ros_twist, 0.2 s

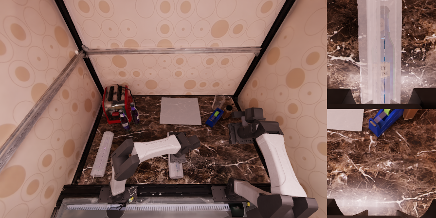R 203 -322 200, 41 1 -91, 3 -100 0, 50. L 145 -13 78, 24 5 -97, 2 -100 -5, 31. Camera -125 62 876, 64 -1 -77, -1 -100 0

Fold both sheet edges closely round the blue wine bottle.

right_twist: {linear: {x: 0.004, y: 0.000, z: -0.005}, angular: {x: 0.00, y: 0.02, z: 0.00}}
right_gripper: {position: 0.050}
left_twist: {linear: {x: 0.005, y: -0.083, z: -0.005}, angular: {x: 0.16, y: 0.01, z: 0.02}}
left_gripper: {position: 0.030}
